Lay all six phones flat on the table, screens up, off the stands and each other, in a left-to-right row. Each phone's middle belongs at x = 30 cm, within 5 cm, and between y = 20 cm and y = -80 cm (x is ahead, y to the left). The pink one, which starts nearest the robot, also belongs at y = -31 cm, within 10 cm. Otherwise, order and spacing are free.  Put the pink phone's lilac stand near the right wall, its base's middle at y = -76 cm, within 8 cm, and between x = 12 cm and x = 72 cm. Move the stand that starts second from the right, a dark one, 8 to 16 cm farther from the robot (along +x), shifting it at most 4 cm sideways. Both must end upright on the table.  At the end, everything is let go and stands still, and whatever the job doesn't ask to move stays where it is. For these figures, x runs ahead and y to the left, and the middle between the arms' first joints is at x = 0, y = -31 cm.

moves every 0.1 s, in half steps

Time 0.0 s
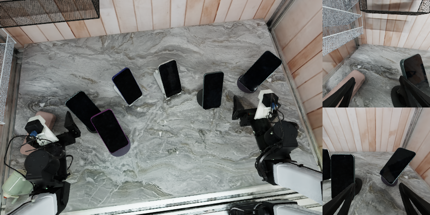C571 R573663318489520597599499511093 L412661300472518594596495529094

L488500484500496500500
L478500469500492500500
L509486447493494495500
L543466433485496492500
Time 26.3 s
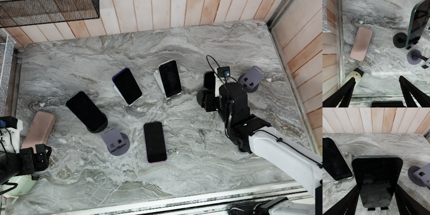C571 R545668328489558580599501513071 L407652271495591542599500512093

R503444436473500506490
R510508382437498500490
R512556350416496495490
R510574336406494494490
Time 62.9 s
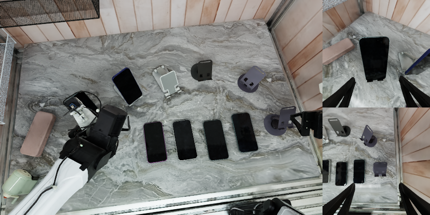C571 R606645294491585551599504511093 L442661299454565560578496563093

L473528537494494503500
L477522535496494501500
L483518534498496500500
L490514527498498500500
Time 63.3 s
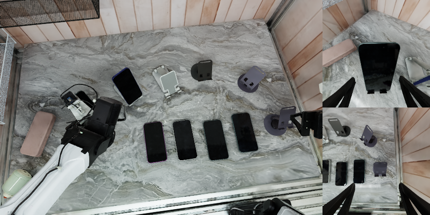C571 R606645294491585551599504511093 L437664304449566556574500567093

L491514525498498500500
L491512519
L490512515498500500500
L497508510
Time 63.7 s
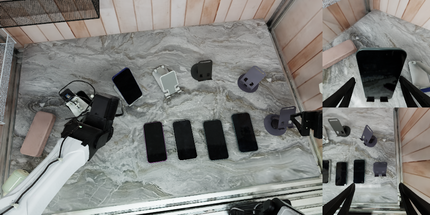C571 R606645294491585551599504511093 L434666306447566553572501570093

L503506508
L507502507
L507502505
L507502505
L505502505
L505502505
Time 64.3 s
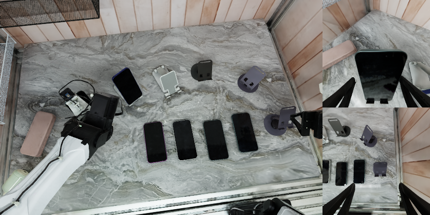C571 R606645294491585551599504511093 L434666307447566553572501570093

L506502503
L504504501
L504504501
L502504500
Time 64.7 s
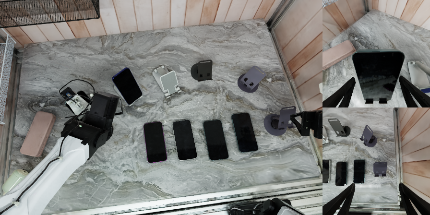C571 R606645294491585551599504511093 L435666307448566554573501569093

hold
hold
hold
hold
L500500498500498500460
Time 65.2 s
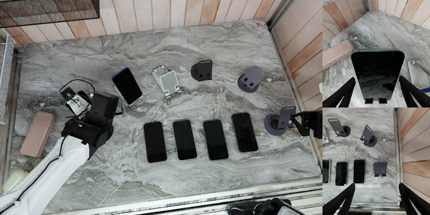C571 R606645294491585551599504511093 L435667307448567554573501569093

L498500498500498500460
L500500498500498500471
L498500498500498500476
L498500498500500500476
